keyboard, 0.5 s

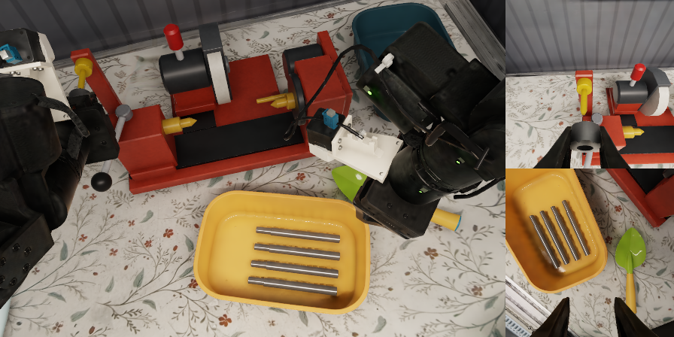R 111 448 193, -24 96 15, 53 0 84, 46. L -245 378 304, -16 40 90, 98 0 18, 28. Camera 625, -7 88 47, 100 8 0

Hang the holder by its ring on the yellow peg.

L> a4 w8 x13
